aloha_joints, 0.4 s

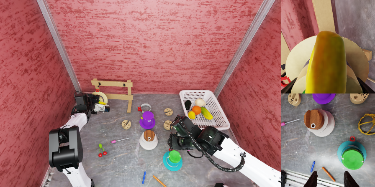R joints 47 73 73 -63 4 43, 214 -95 221, 36 27 -89, 10 -96 -25, 35. L joints 12 105 69 4 17 108, 520 361 163, 86 -12 -50, -47 21 -86, 77. Camera -97 72 888, 69 0 -72, 1 -100 2
[0.209, 1.829, 1.204, 0.075, 0.300, 1.878, 0.84, 0.813, 1.276, 1.275, -1.100, 0.072, 0.747, 0.38]

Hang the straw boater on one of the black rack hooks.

[0.222, 1.852, 1.245, 0.142, 0.338, 1.891, 0.71, 0.813, 1.276, 1.275, -1.100, 0.072, 0.747, 0.40]
